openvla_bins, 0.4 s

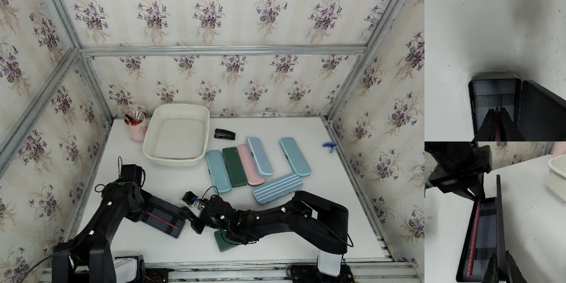R -102 245 827, -85 -4 52, 42 -66 62, 8. L -261 250 865, -5 45 89, 43 -80 42, 4. Camera 878, 1 -64 -77

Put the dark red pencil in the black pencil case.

128 128 128 128 128 128 0 128 134 135 130 137 123 0
